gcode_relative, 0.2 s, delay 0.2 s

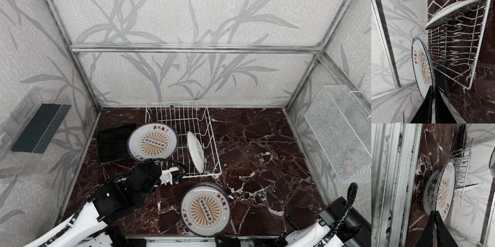R 26 -55 92, 73 40 -56, 54 16 82, 4. L 232 179 238, 85 -10 -52, -52 -2 -85, 4. Camera -117 65 882, 64 -1 -77, 0 -100 1

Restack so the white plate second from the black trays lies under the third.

T1 G91 G1 X9.1 Y-4.4 Z18.2 A-0.1 B-0.1 C-2.6 S0.0
T2 G91 G1 X0.0 Y0.0 Z0.0 A0.0 B0.0 C0.0 S0.0
